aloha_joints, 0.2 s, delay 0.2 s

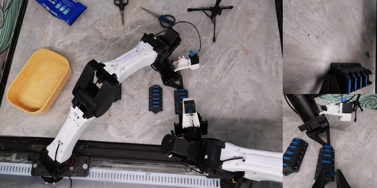R joints 76 68 23 -20 59 53, 189 -137 87, 89 1 -45, 8 -99 13, 17. L joints -43 145 119 -57 44 27, 294 -127 19, -40 -57 -72, -83 -12 55, 0. Camera -2 -5 845, 31 3 -95, 1 -100 -3
[-0.743, 2.536, 2.073, -0.988, 0.761, 0.466, 0.00, 1.329, 1.184, 0.405, -0.353, 1.033, 0.926, 0.19]

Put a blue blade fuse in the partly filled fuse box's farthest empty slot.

[-0.740, 2.560, 2.049, -0.995, 0.704, 0.465, 0.00, 1.292, 1.248, 0.351, -0.095, 1.076, 0.912, 0.03]
